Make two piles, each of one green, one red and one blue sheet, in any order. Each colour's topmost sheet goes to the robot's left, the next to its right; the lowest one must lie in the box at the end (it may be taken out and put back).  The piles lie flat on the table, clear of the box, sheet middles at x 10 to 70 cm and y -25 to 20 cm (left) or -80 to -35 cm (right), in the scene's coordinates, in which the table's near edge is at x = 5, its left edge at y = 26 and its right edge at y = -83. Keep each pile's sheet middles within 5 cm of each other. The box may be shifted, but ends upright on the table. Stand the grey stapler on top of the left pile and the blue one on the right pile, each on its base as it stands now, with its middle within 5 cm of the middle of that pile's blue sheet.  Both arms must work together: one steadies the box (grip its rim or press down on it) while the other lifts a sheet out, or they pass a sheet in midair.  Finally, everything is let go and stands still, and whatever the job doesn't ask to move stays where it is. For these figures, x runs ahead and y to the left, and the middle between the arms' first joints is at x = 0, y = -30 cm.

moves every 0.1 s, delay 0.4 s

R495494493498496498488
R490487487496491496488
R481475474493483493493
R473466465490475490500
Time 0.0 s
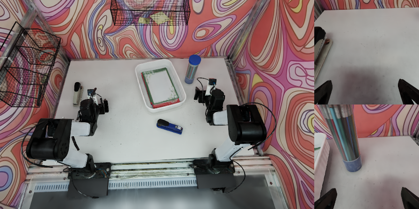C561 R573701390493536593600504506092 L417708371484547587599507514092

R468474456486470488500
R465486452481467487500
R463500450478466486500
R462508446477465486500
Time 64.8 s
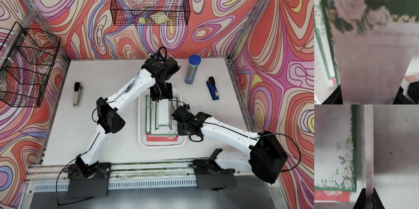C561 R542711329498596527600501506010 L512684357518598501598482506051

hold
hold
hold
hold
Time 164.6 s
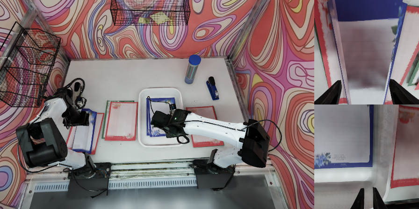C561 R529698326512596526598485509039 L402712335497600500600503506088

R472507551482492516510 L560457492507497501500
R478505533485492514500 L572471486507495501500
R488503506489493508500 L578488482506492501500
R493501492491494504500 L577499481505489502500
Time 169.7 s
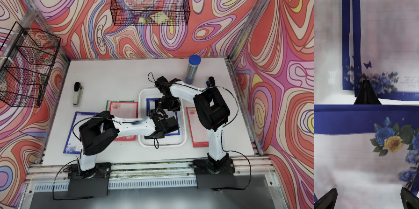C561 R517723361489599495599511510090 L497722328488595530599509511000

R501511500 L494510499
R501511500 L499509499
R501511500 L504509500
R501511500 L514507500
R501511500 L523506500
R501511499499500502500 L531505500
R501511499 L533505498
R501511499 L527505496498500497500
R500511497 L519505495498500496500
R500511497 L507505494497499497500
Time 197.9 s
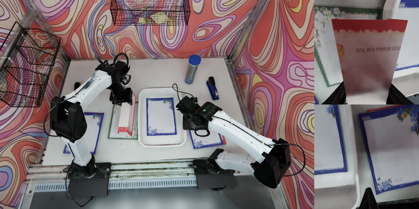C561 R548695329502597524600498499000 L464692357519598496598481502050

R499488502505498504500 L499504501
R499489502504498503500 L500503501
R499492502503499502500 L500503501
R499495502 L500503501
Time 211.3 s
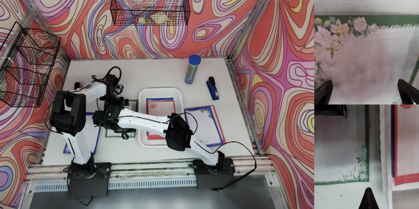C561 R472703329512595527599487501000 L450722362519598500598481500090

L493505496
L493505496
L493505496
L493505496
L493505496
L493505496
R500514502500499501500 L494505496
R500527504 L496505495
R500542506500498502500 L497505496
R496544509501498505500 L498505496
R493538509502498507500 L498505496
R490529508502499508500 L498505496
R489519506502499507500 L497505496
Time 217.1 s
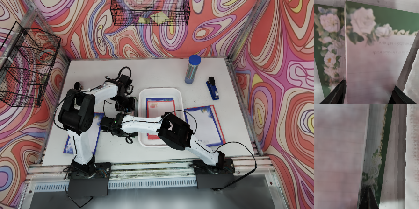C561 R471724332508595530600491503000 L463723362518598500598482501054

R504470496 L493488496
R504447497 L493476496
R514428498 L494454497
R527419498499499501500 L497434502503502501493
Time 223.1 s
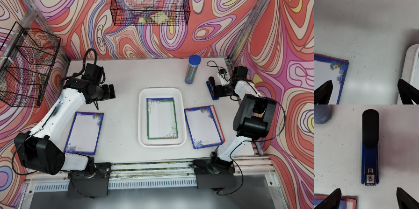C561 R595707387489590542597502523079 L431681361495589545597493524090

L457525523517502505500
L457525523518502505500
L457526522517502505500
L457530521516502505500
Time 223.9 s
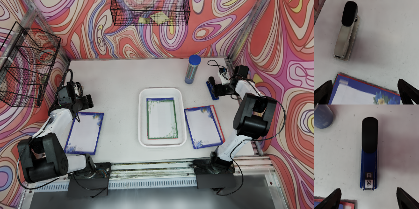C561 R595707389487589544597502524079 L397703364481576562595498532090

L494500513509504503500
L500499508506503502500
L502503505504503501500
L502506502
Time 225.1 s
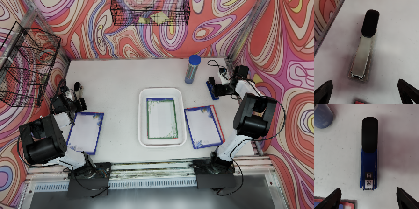C561 R595707389487589544597502524079 L386710368478565573596499529090

L500502499
R499509504 L498507507499499499489
R498517509500501500500 L495513516499499499489
R498527513 L493517526500499500494
R498531516500503500500 L490512536503498501500
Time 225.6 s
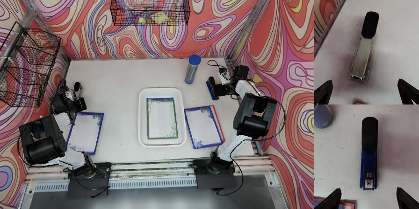C561 R595707389487589544597502524079 L386709369478565573596499529090

R496529516 L489505539505498502500
R495526516 L489502538506498502500
R496520515 L490501533506498502500
R497517514 L492502529505498502500
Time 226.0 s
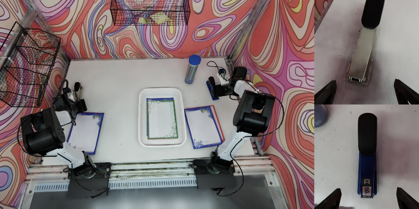C561 R596714391487589543597503523079 L385719372480570569596499530080

R498513513 L494501525504498501500
R498510512 L496503521503498500500
R498505509 L498503513
R497503505 L500503507
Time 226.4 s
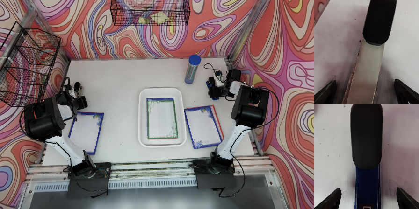C561 R594723395487590543597503522079 L381723380478567571596499529080

R497503502 L501503503
R497503501 L502503503
R497503500 L502503503
R497503500 L502503502
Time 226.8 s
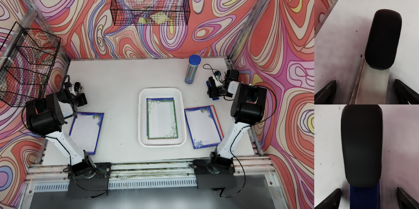C561 R595725398488589545598502522079 L380723385477564573596500530080

R497503499 L501503500
R498503499 L501503499
R499503498 L501503498
R499503498 L501503498
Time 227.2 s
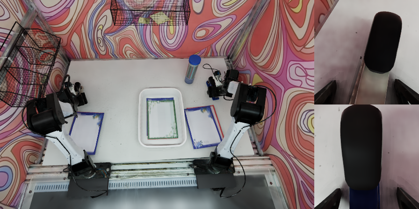C561 R594725398488589545598502522079 L380723386477564573595499531080

R499503498 L501503498
R499503498 L501503498
R499503497 L501503498
R499502497499500500460 L501503498498500500460
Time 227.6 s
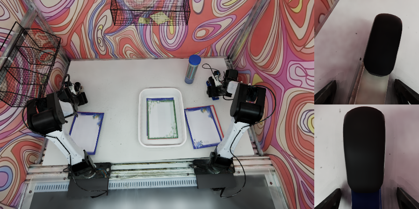C561 R594725399489588545598502521079 L380723386477564573595499531080

R499503497499500500460 L501503498498500500460
R500503497499500500460 L502503498499500500460
R502502496499500500480 L502503497499500499479
R502502496499500500482 L501503497499500500483
R501502497499500500482 L501503497499500500483
R501502497499500500482 L501503497499500500483
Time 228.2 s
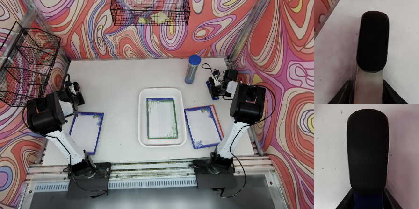C561 R593725399488588545598502522038 L380723386476565573595499531038

R500502497 L501503497
R500502497 L501503497
R500502497 L501502497
R500502497 L501503497
R499492497 L504495501
R499481497 L507487504
R499465497 L513477510
R500448498 L517467516
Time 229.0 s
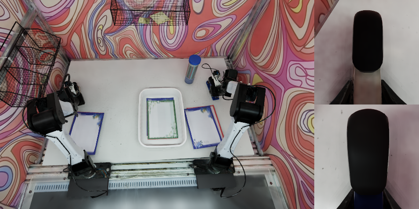C561 R593725399488588545598502522038 L380723386476565573595499531038

R501432501 L521456525
R501418509505499499490 L520445532505501501490
R502413517510499498490 L514440535508500502490
R503415518512499498490 L508437535511499503490
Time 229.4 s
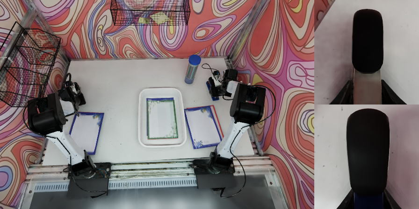C561 R593724396488591540598504521038 L384723386477569569595500532038

R502434514511499498490 L498438533515498504490
R501450511510499498490 L492440531517497504490
R500460512510499498490 L489441530518497505490
R501460514511499498490 L489441531519498505490
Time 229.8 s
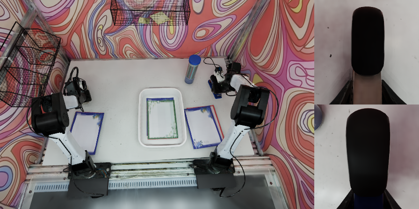C561 R593711395488593536598505520038 L393721389482576562596499528038

R502459517513499498490 L488442532519498505490
R503458518514499498490 L488442532519498505490
R502460518513499498490 L490445531519499505490
R501467516511499499490 L493456524516500504490
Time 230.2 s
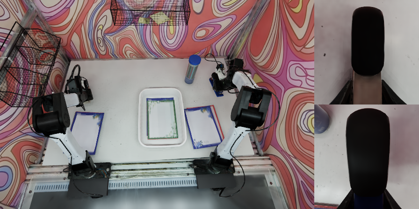C561 R593709393488594533598506520038 L394721389482578560596500529038

R500481511507499500490 L495474515511500502490
R499497505503499501490 L497492507505500501490
R498506501 L499501503
R499506500 L499503501
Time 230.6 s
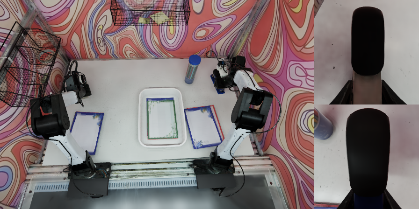C561 R594699397490590542598502520038 L392709395478569569595499530038

R499507499 L499503500
R499507499 L499504500
R499507498 L500505499
R500507498 L500505499
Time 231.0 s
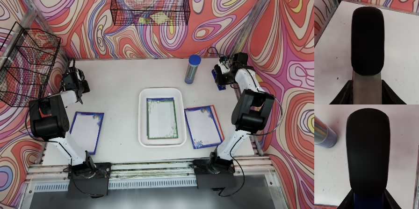C561 R594696399489589545598502521038 L391706397478565572595499530038

R500507497 L500505499
R500506498 L501505499
R500505499 L501505499
R500503500 L500505499
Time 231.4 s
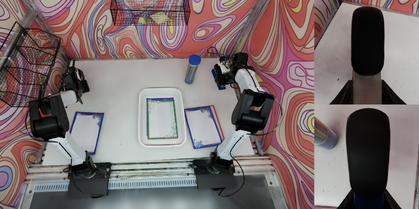C561 R593697399489588545598502522038 L391705397477565573595499531038

R500503500 L500504499
R500503500 L501502499
R500503500
R500502500
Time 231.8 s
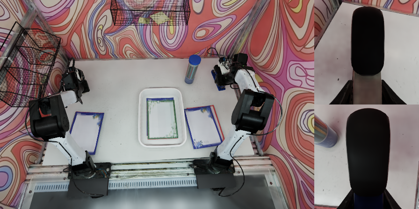C561 R593697398488589545598502522038 L391706397477565572595499531038

hold
hold
hold
hold
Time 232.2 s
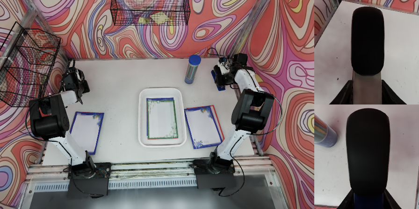C561 R593698398488589544598502522038 L391706397477566572595499531038

R496500490 L501499489500502500490
R491500479 L502498479500505500490
R483499461500501500490 L504496465500507500490
R479488450502502499490 L505487459501510501490
R476477448506503498490 L506479460504511501490
R476476450507503497490 L508478461504513501490
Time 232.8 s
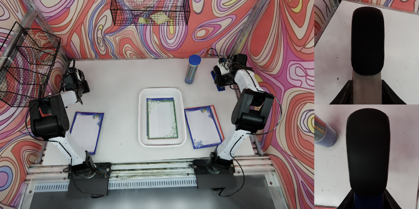C561 R593702396488590542598503522038 L391708395478567571595499530038

R478482450506504498490 L510484459502514501490
R479490448504505498490 L512490456501514500490
R479493446503506498490 L513494454499515500490
R479494445502506498490 L515496453499515499490
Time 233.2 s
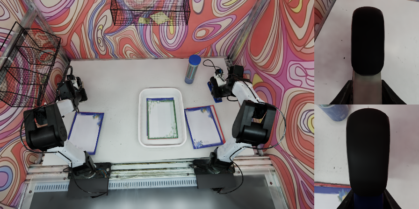C561 R585701377487590541597504522038 L391705381483566573597499524038

R479494443501506499490 L515496454499516499490
R481497441499506499490 L517497453499516499490
R484507443498507499490 L518498453498517498490
R487517447497507499490 L518497453498517498490
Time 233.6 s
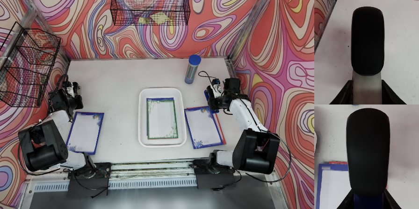C561 R576699359488589545598502522038 L392701368488565576599500516038

R495528463496508499490 L514492454500515499490
R501532478496508498490 L515492455501516499490
R506529492498507498490 L522497453500518497490
R506523500501506498490 L528504450497519494490
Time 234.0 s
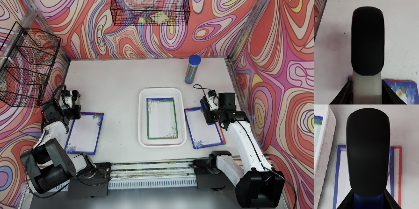C561 R569698342487587547597502522038 L394701353497566575600499505038

R506511506504505498490 L533506450496523493490
R505502508505504498490 L537503452497527492490
R505496509505504498490 L538506466499530492490
R505497507504503498490 L539507480503531493490
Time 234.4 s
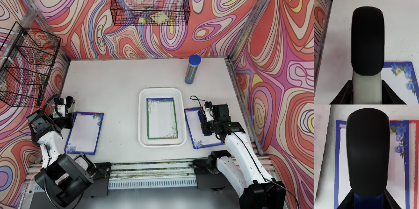C561 R568710334489591541598503519038 L391695340497564577600505499038

R505498504503503498490 L537514492505525493490
R505498503502503498490 L531517496505517492490
R504499502502503498490 L525518498506510492490
R503499501 L522520499505506491490
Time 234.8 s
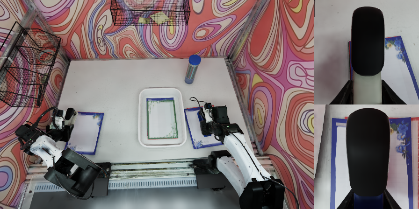C561 R568711336489590543598503519038 L395700328512570571598503480038

R502499501 L519511500505504491490
L518502501505503491490
L517496501505503491490
L520496500504503490490
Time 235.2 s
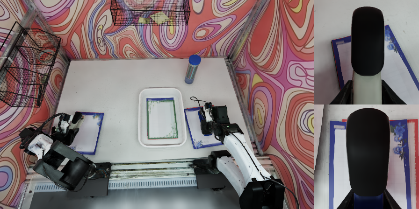C561 R569711336491589544599501516038 L398707327521570569595503468038

L521496499504503489490
L522496499504503489490
L521497498503502489490
L517497498502501490490
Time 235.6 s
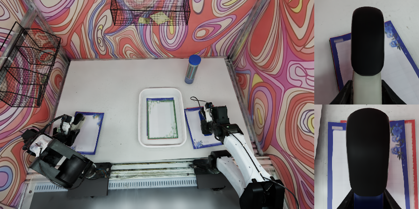C561 R569710337492589545599501516038 L397709328519569569594506468038

L512497499501501493490
L506497500501501496490
L503499500
hold
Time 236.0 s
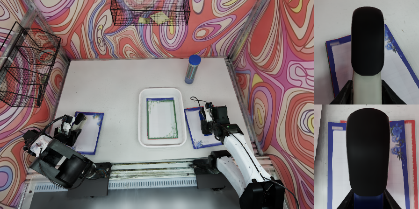C561 R569710337492589545599501516038 L401709328525566571594501466038

hold
hold
hold
R499508500 L499508500
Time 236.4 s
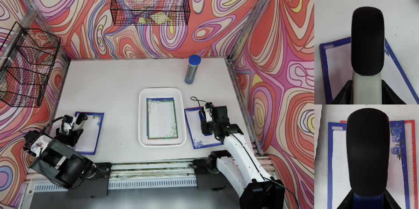C561 R569710337492589545599501516038 L403708328527564572594499465038

R500515500 L499516500
R500524500 L499524500
R500527500 L498527501
R500522503 L495522502501500504490
R500516505 L493517503502500505490
R500510507 L492513504502500505490
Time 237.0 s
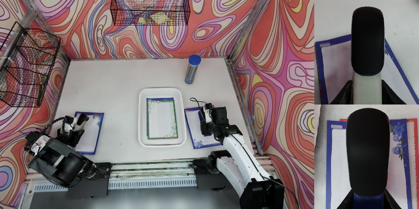C561 R569714336492589545599501516038 L404712327530564570594495465038

R500508507 L493512503502500504490
R500506504 L495508502501500504490
R500503503 L496504501501500503490
R501501502 L497502501501499503490
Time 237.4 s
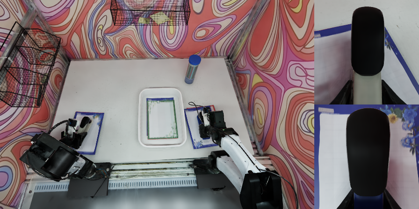C561 R569721335492589544599501516038 L404718327530564570594495465038

L499502500
R501502500 L499502500
R501502499 L499502499
R501502499 L499502499
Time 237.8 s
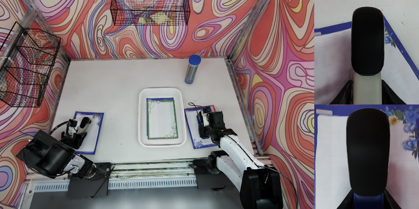C561 R569722336492589546599501516038 L403720328529564571594497465038

L499502499
L499502499
L499502499
L500502498
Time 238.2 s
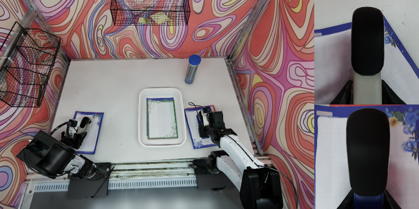C561 R569722337492589546599501516038 L403720328528564572594498465038

L500502498
L500502498
L500502498
L500501499
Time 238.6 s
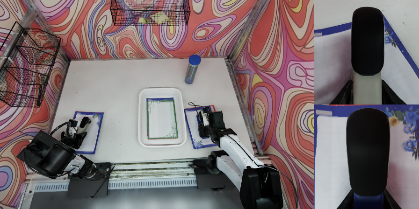C561 R569723337492589545599501516038 L403720328527564572594499466038

R500501500500500500537 L500502498499500500538
R500500500500500500537 L500501499499500500538
R500501498499500500527 L500501499499500500526
R500503495
R500504494497500500500
R500504494497500500500
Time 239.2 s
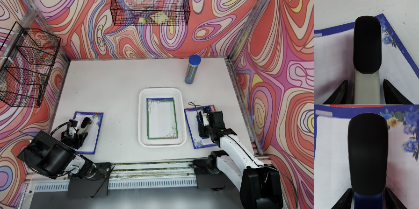C561 R569722338492588547599501516073 L403720328527564572594499466074

R500504494497500500500
R500493495 L499491500
R500483496 L499481500
R500466498 L498466500
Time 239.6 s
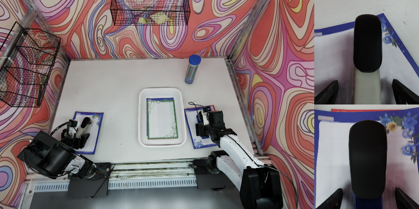C561 R569722338492588547599501516074 L403720328527564572594499466075

R500453501 L497456499
R500448498 L499451495
R501449491 L502450490498501496500
R502459488496500500500 L506458489497501495500
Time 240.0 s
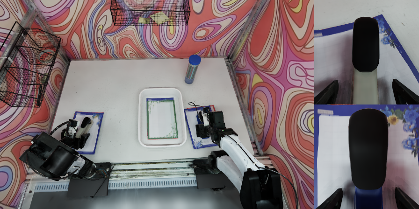C561 R569719336492589545599501516074 L402716328526564572594500466075

R502468487495500500500 L508466490498502495500
R501484488495500500500 L510480492498502495500
R500492491496500500500 L508489494499502496500
R500496495 L505493497
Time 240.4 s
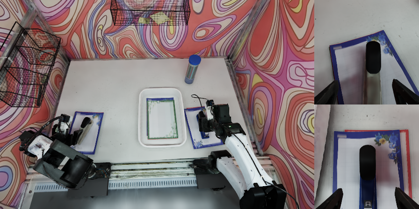C561 R569701338491587549599501516074 L399700327523564573594503467075

R500495499 L502494499
R500493501 L500494501
R499492503 L499494501
R499493503 L498494502
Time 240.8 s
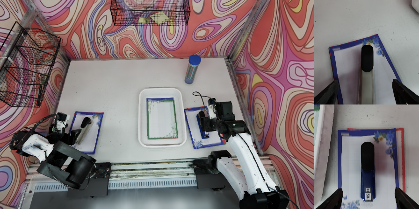C561 R569699335492589544599501516074 L401697325527565571594498466075

R499496502 L499496501
R500498501 L500498501
hold
hold
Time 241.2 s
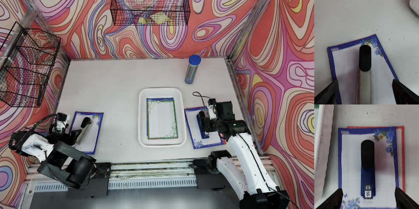C561 R569697335492589545599501516074 L401696325527565571594499466075

hold
hold
hold
hold
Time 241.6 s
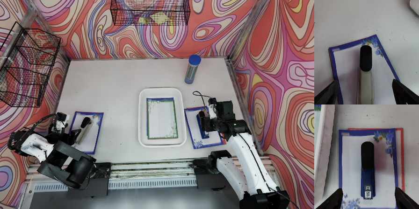C561 R569697335492589545599501516074 L401696325527565571594499465075

hold
hold
hold
hold
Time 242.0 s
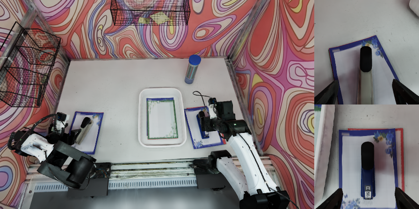C561 R569697335492589545599501516074 L401695325527564572594499465075

hold
hold
hold
hold
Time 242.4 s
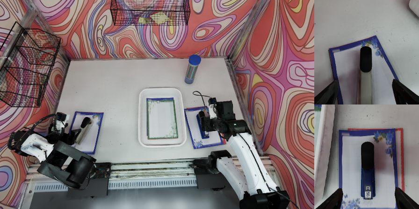C561 R569697335492589545599501516074 L401695325527564572594499465075

done
